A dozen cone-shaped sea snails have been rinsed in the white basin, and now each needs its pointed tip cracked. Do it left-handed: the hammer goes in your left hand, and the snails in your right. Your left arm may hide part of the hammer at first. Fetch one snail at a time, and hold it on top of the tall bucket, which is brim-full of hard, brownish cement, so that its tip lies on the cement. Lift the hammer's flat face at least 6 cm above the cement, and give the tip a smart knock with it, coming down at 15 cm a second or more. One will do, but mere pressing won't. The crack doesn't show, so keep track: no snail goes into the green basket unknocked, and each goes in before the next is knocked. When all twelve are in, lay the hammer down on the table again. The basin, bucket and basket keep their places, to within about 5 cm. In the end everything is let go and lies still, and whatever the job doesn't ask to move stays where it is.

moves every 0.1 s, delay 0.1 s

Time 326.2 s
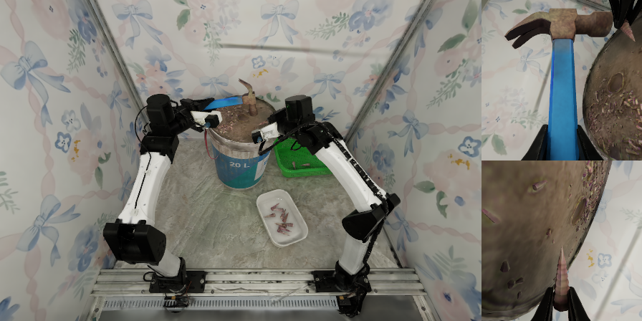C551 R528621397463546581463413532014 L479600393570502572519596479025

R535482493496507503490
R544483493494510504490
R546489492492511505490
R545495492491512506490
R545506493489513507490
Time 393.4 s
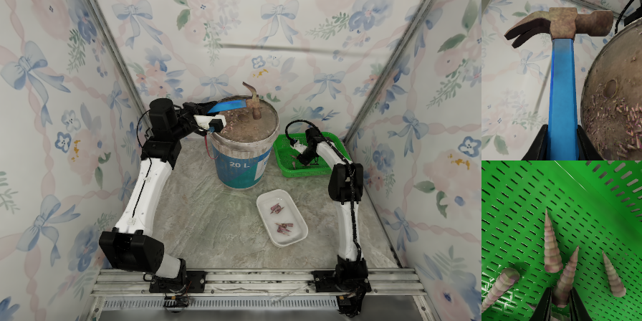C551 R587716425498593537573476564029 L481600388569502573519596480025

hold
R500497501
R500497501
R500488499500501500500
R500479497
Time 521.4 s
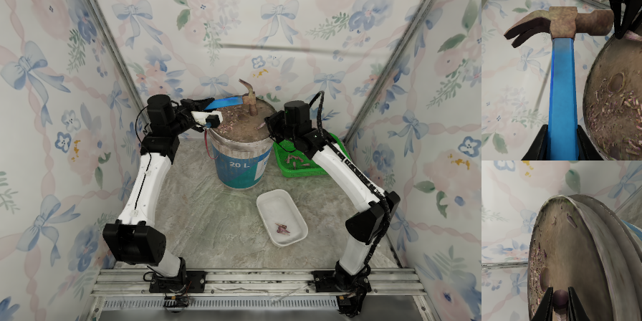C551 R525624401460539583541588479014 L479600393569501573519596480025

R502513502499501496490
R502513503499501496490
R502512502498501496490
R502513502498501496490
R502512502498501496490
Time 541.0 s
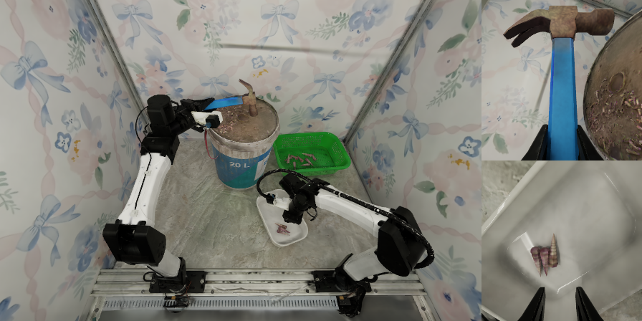C551 R550699334488599506539499592030 L479600393569501573519596480025

R502501496
R501501498
hold
hold
hold
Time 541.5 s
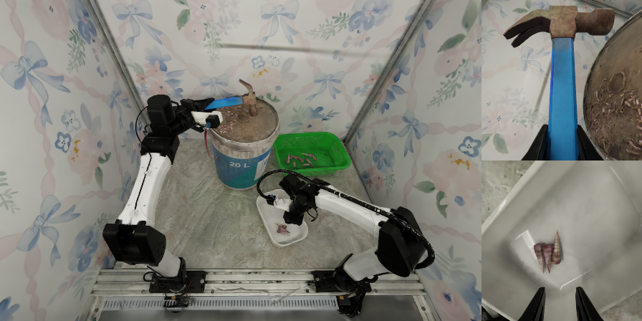C551 R550699333488599505538500592030 L479600393569501573519596480025

hold
R499495500500495499500
R498491499500491497500
R493485497500483496500
R489481497501478495500
R486485495501474494500
R487492493500473492500
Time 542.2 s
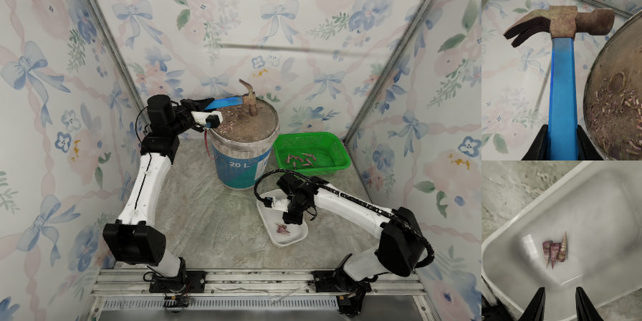C551 R547694331489599503519499598030 L479600393569501573519596480025

R489501492499473492507
R491505494500476492506
R493506497501480494500
R495506501501484495500
R496506504502487496500
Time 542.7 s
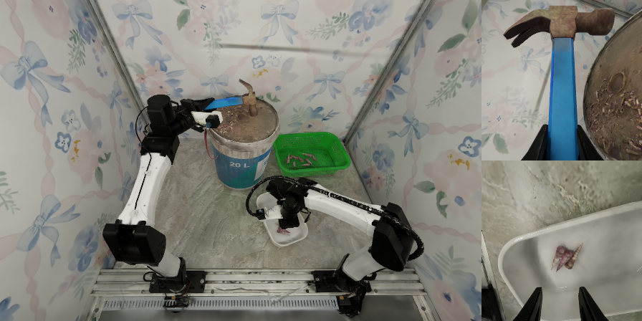C551 R543696326496600499490501599036 L479600393569501573519596480025

R497507505502489496500
R496508505502489496500
R496509505502489496500
R496509506501491497500
R497506506502494498500
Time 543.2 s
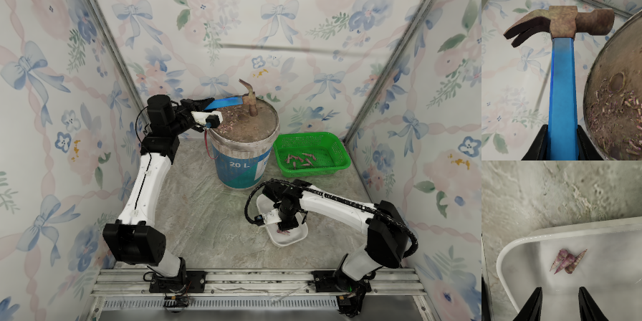C551 R542698326499600498478502597036 L479600393569501573519596480025

R497504506502497498500
R498503506
R498503506
R499503506
R499503506
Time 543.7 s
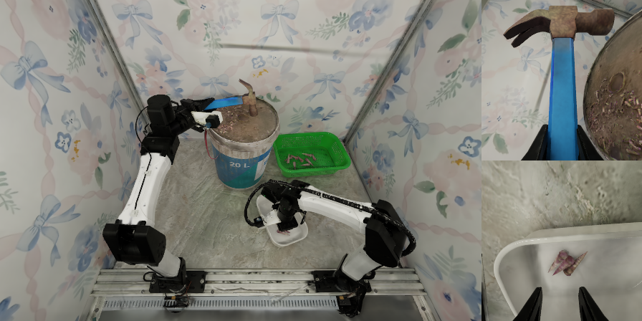C551 R542699326500600498474502597036 L479600393569501573519596480025

R498501506
R498499505
R498498504
R499498502
hold
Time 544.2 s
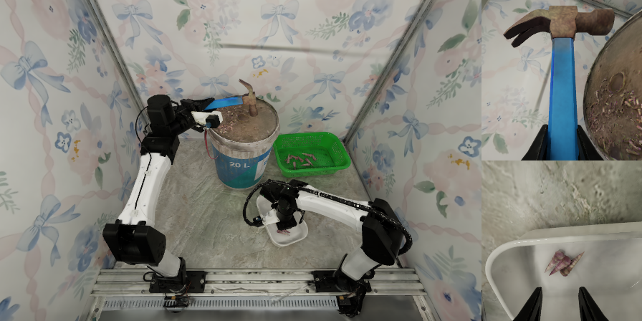C551 R541700327502600500474501597036 L479600393569501573519596480025

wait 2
R503500502500505502500
R506500503500511503500
R510501505500519504500
R514502506500525506500
R515503504499529507494
R514503504499530508494
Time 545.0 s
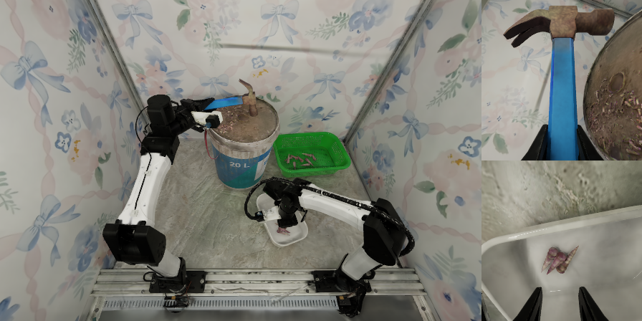C551 R545700330499600501492499600034 L479600393569501573519596480025

R511506504500531508494
R510508503500531508500
R508511502500531509500
R505512503500531509500
R503519503500524508500
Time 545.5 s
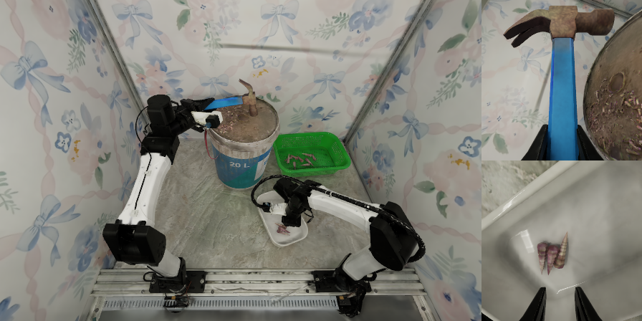C551 R550704332494600503527499596028 L479600393569501573519596480025

R500523502500516506500
R500525501501510505500
R498519501500507504500
R499513501500505504500
R498507501500504503500
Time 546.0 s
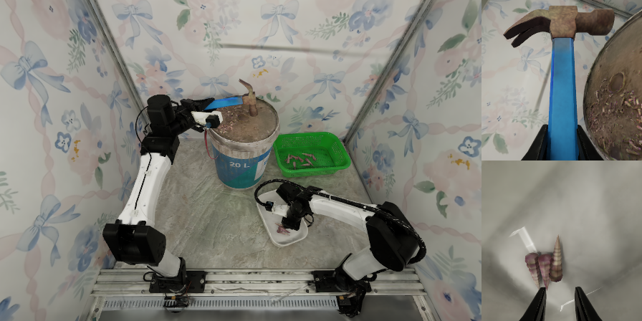C551 R551710332491599505537499593028 L479600393569501573519596480025

R500505499499504502500
R501505497498504502500
R502505497498503501500
R502505496498503501500
R501508497
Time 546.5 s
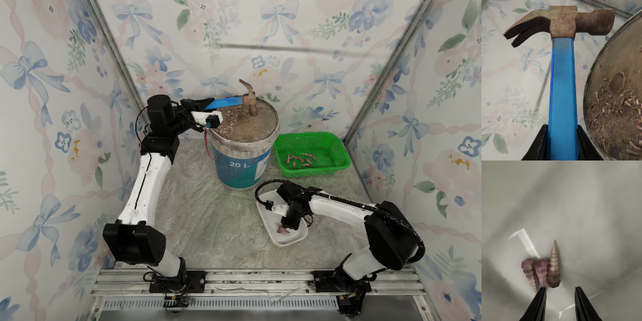C551 R550712333489599505540500592028 L479600393569501573519596480025

R500511499
R500512500
R500512501
R499507501
R499507502
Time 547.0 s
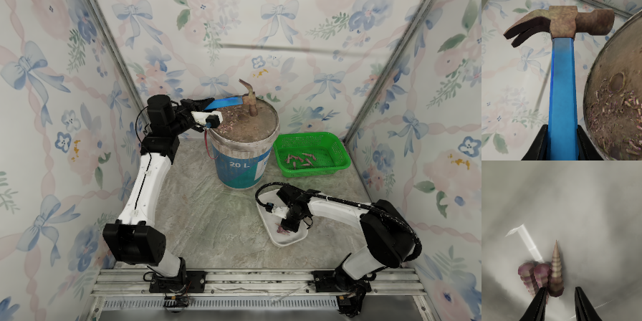C551 R551715332489599504541501591028 L479600393569501573519596480025

R499507502
R500509501
R500509500
R500510499
R501509498
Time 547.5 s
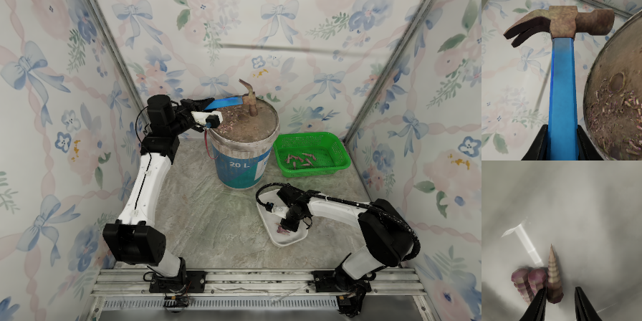C551 R551718333488599505542500591028 L479600393569501573519596480025

R500505498
hold
hold
R499501500500499500472
R499501500500499500472
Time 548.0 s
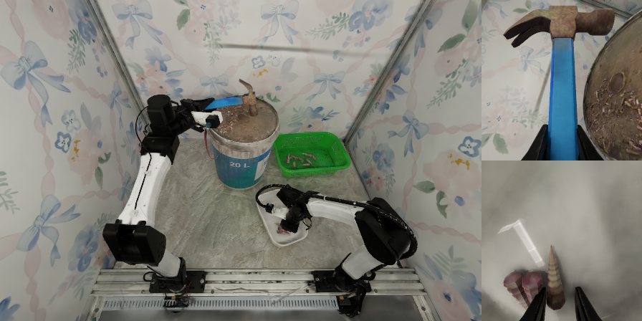C551 R551718333489599505542501591021 L479600393569501573519596480025

R500501499500499500487
R500501499500499500486
R500501499500499500487
R500490499
R500479499
R500468499
R499458501
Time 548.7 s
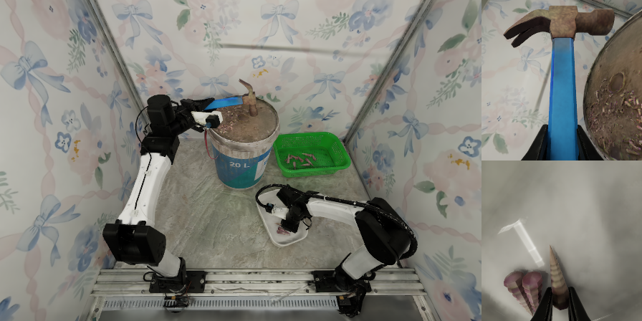C551 R551717332490599503542502591015 L479600393569501573519596480025

R497464502
R499475501
R501487498
R501490498
R499489500
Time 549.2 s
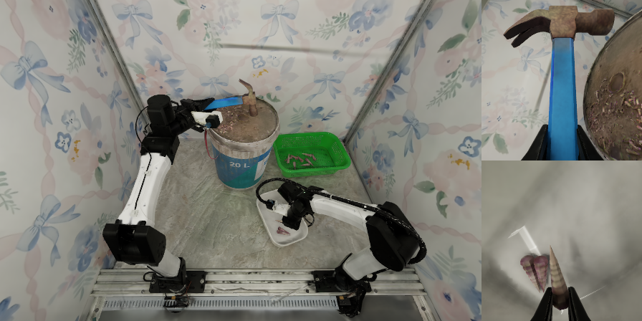C551 R551711332489599503542501591015 L479600393569501573519596480025

R498489502
R497489503
R497492503
R499496501
hold
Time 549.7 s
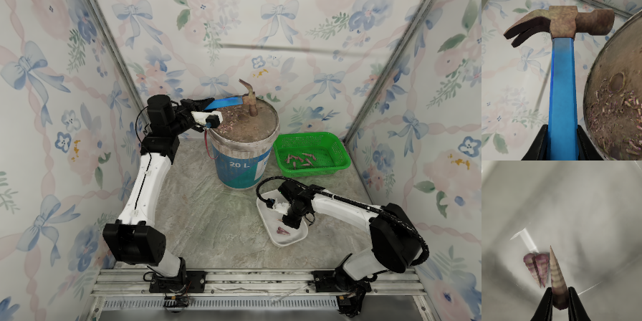C551 R550708333488599505542500591014 L479600393569501573519596480025

hold
hold
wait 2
R499491502
R498482503
R495468508504496502490
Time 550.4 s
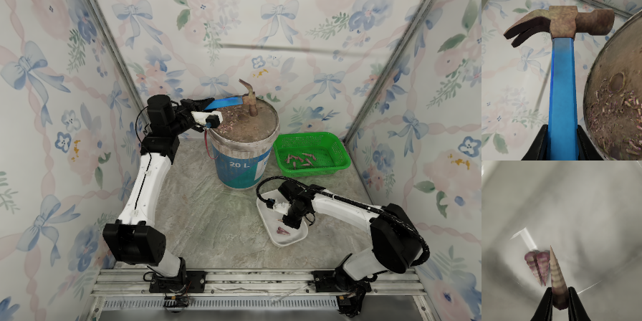C551 R550706333489599504542501591014 L479600393569501573519596480025

R494460512507492504490
R494458512509488504490
R495459512510487504490
R495461513510486503490
R496463513510487503490
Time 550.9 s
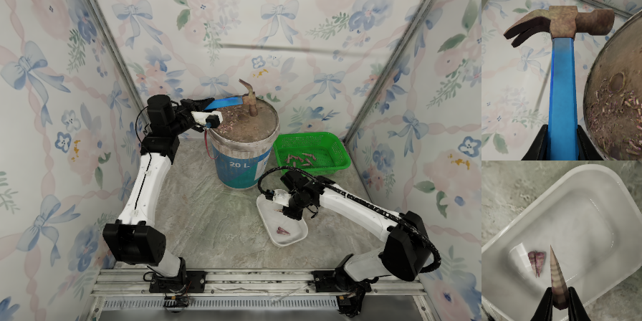C551 R546689338480597515529491595014 L479600393569501573519596480025

R495462515511487503490
R495461516512487503490
R496462516512487503490
R495461517513487503490
R495460518513487503490
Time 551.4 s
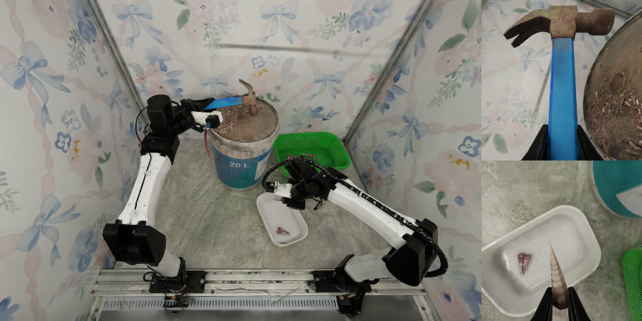C551 R543674344472592527514476596014 L479600393569501573519596480025

R494461518513488502490
R494460519514488502490
R494461519514488501490
R495464520513489501490
R494465522514489500490
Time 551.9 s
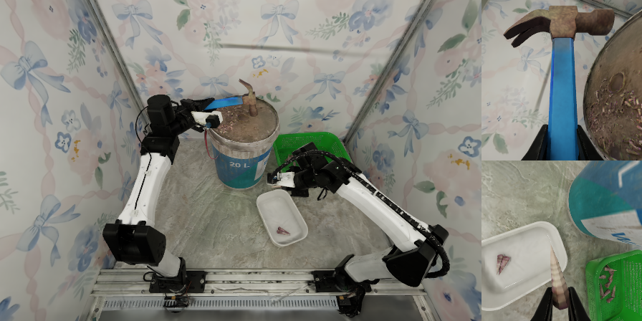C551 R541656350463584539500458591014 L479600393569501573519596480025

R493467523514489500490
R492470523513490499490
R492469526514490499490 L500501499
R492467528515490498490 L501501497
R493469528515491498490 L502502496
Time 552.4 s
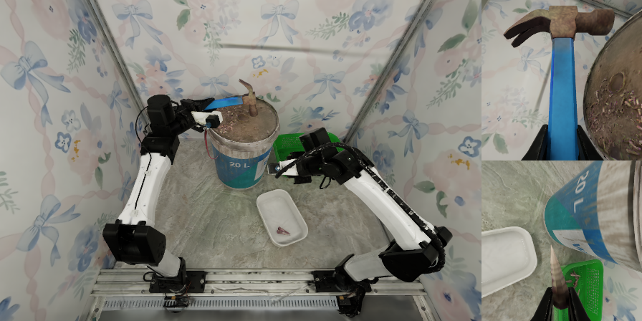C551 R538640357457575549488441580014 L479600393569501573519596480025

R492469529515491498490 L503502495
R492470531516492498490 L503500493501498500490
R492471532515492498490 L503496491
R491472536516493497490 L502492490503498500490
R490471539518493497490 L500489491504499500490
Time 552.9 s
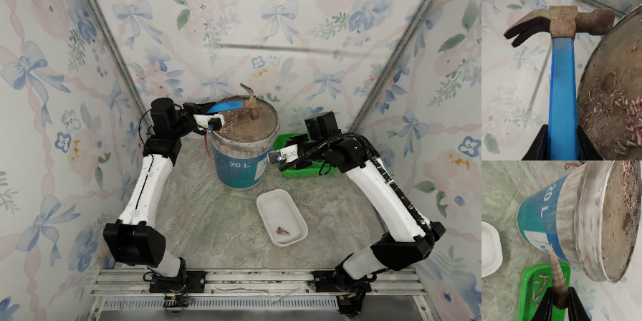C551 R536627366452566558479427565014 L480603392568504573519595477025

R490473539517493497490 L499490492503499500490
R490476544518494497490 L500492494503499500490
R489476548520494497490 L500493495
R488484553521495497490 L500494495
R487489557522495497490 L500493495
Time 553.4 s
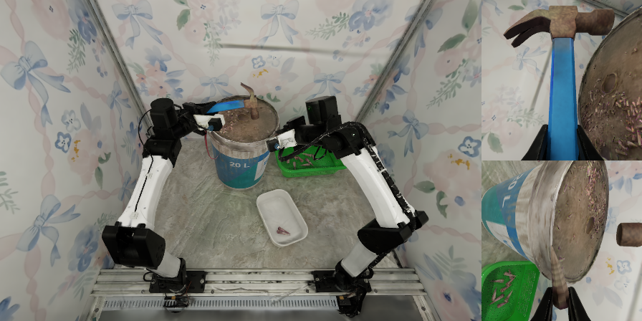C551 R533618379450555566470417546014 L480603392568503574519596478025

R487502554520496497490 L500493495
R488508549517497498490 L500493496
R490513541514498499490 L500496498
R491512537512499500490
R493511533511499501490 L500502501
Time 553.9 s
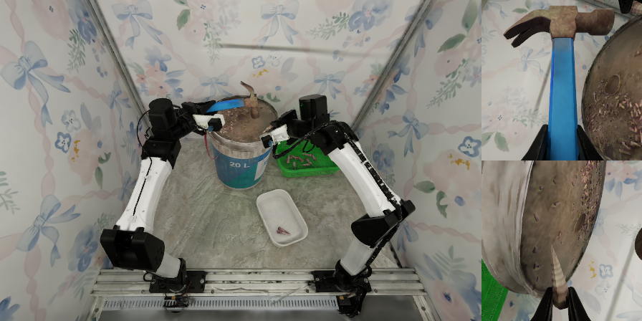C551 R530621391449548571463413532014 L480600390567501574520596481025

R495507528509500502490 L500503502
R496508524507501502490 L500503502
R497508520505501502490 L500503502
R498511517504501502490 L500503502
R499512516503501502490 L500502502
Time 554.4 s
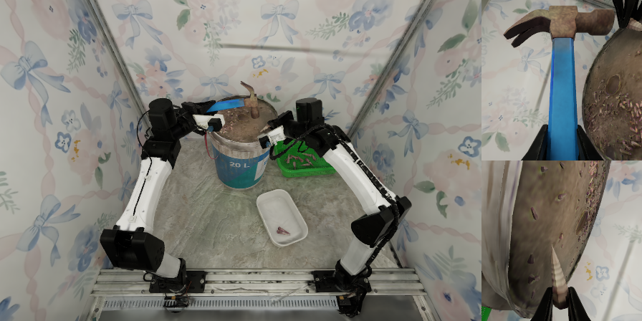C551 R528625395448544573462411526014 L480600390567501574519596481025

R499512515503502502490 L500502501
R501514513 L500502501
R502513511 L500502501
R503513510 L500502501
R503513509 L500502501
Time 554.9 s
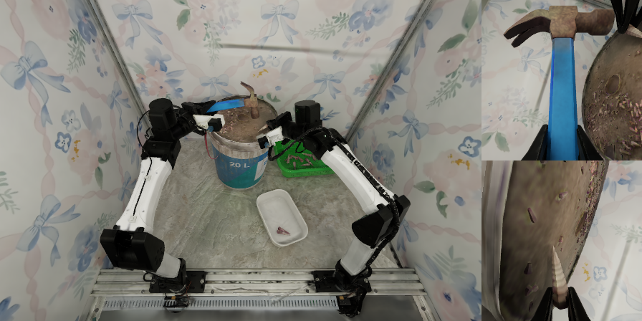C551 R527625397447540575464409523014 L480600390567501574519596481025

R503513509 L500502501
R504513509 L500502501
R503513508498502499490 L500502501
R503513506497502499490
R503512505497502499490
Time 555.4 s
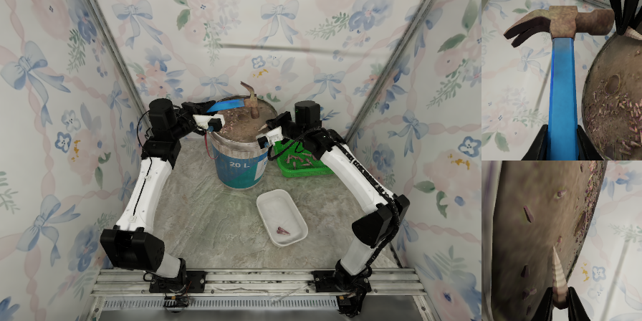C551 R527625398446538575465409521014 L480600390567501574519596481025

R503512505497502499490
R502512504497502499490
R502511503497501498490
R502511503497501498490
R502511503497501498490
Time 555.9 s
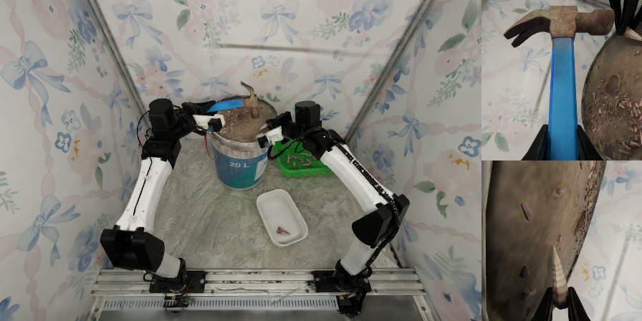C551 R527625398446538575466408522014 L480600390567501574519596481025

R502511503497501498490
R502510502497501498490
R502510502497501498490
R502510502497501498490
R502509502498501498490
R501509501498500498490
R501509500498500497490
R501509500498500498490
R501508500498500498490
R501508500498500498490
R501509500498500497490
R501508500498500498490
R501508500498500498490
R501508500
R501508500498500498490
R501508500498500498490
R501508500498500498490
R501508500498500498490 L503499502
R501508500498500498490 L506499503
R501508500 L508498504
R501508500 L508495503
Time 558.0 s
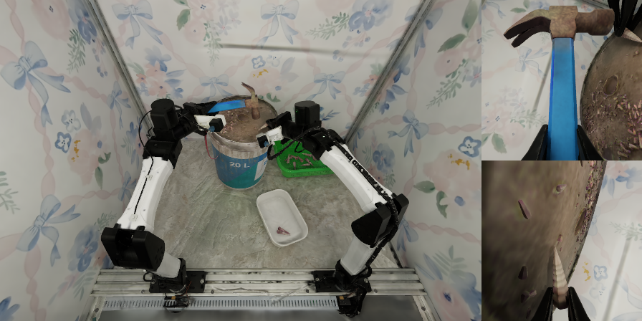C551 R527625399446538575467408522014 L481602391568502574519596480025

R501508500 L507490502
R501508500498500498490 L506486501
R501508500 L504484500
R501508500498500498490 L502483498503500500490
R501508500498500498490 L500484497503500500490
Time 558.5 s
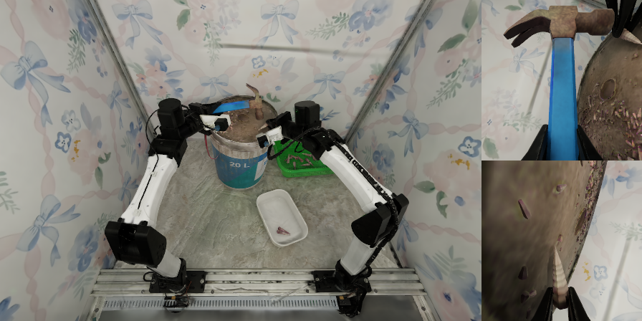C551 R527625399446538575467408522014 L484604393568504574519596478025

R501508500498500498490 L499485496503500500490
R501508500 L500486496503500500490
R501507500 L500486496503500500490
R501507500 L500487496503500500490
R501507500 L500491497
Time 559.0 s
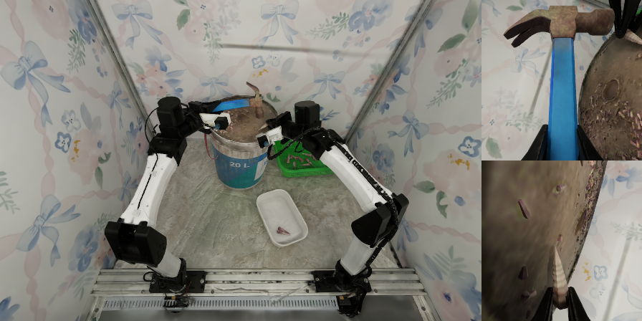C551 R527626399446538575467408522014 L484601393567503574519596480025

R501507500 L500496498
R501507500
R501507500
R501507500
R501507500
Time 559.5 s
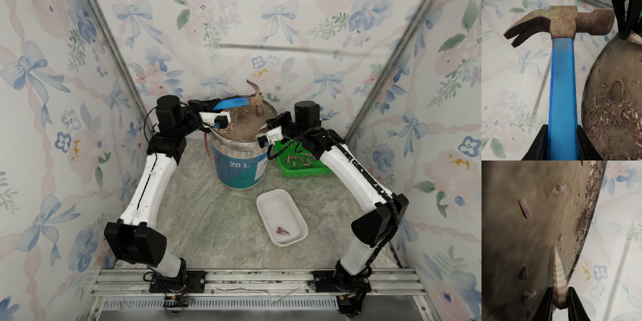C551 R527626399446538575467408522014 L484600393567502574519596480025

R501507500
R501507500
R501507500
R501507500
R501507500
R501507500 L500514499506500506490
R501507500 L500529499512500512490
R501507500 L500543499517500517490
R501507500 L500548499520500520490
R501507500 L499542499523500521490
R501507500 L499533497527500522490
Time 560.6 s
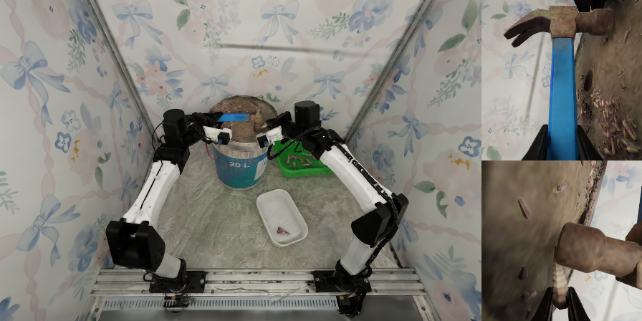C551 R527626399446538575467408522014 L484614392568502574503600495025

R501506500 L499519499514500514490
R501507500 L500506505499500505490
R501507500 L499495507488499498490
R501506500 L499497507488499497490
R501506500 L495491503486499492490
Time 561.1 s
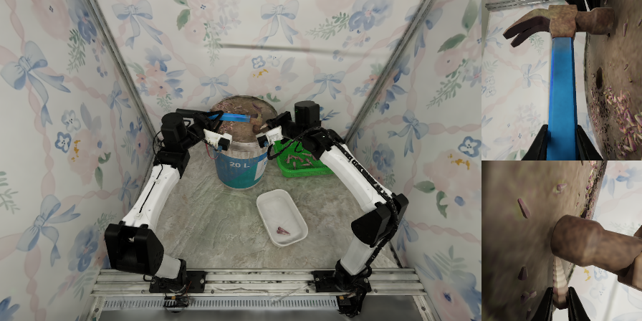C551 R527626399446538575467408522014 L485608391568498573495600507025

R501507500 L492491502485500490490
R501506500 L491490502483500488490
R501506499 L491491502485499489490
R501494499 L489494502482500486490
R501482499 L489497502478500482490
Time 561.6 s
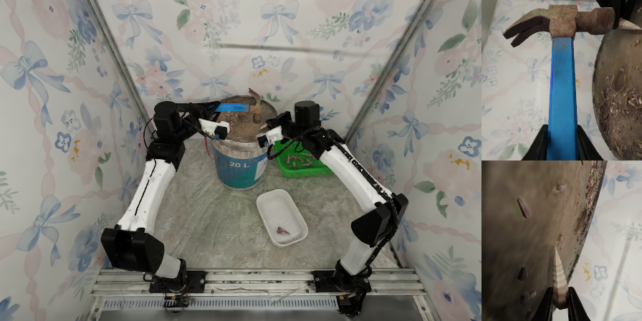C551 R527626399446538575467409523014 L483599389568498574506600497025

R501483499 L491503503481501485490
R502484496 L494508505485500490490
R501484492 L498513506489501494490
R501483492503499501490 L499514506492501497490
R501483492503499501490 L498512506493500498490
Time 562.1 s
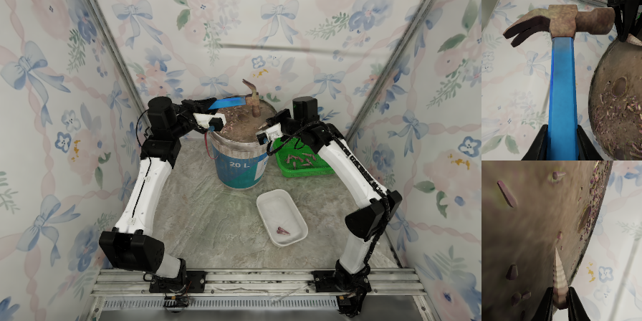C551 R527626401448543574464410527014 L481597389568499574517597486025

R501483492503499501490 L498511506495500498490
R500483492503499501490 L498509505496500499490
R499484493503499501490 L498506504
R498484494504498502490 L499504502
R497484495504498502490
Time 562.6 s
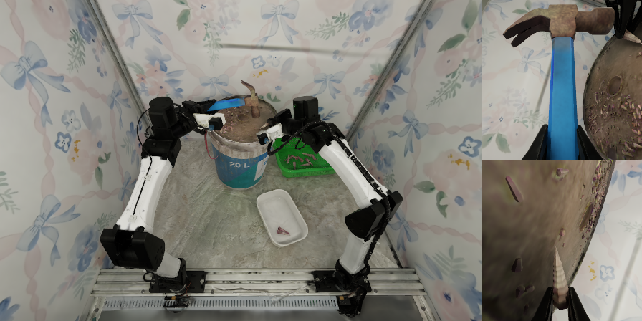C551 R528626400450544574463411528014 L480599390568501574519596481025

R497485495504498502490
R497485495504498503490
R498485496504499503490
R499486498504499503490
R498486500504499503490
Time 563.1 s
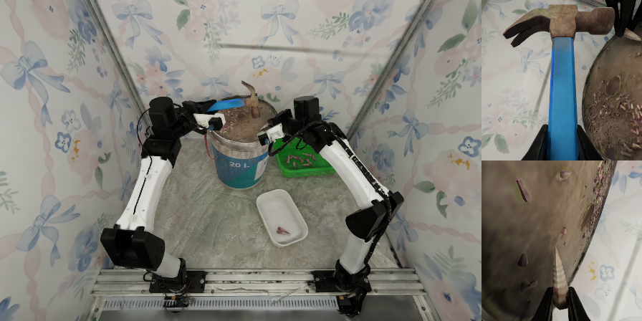C551 R529625399450545574462412528014 L481600390568502573519596481025

R498488501504499503490
R497490502503499503490
R497490502503500503490
R497492501503500502490
R498493501
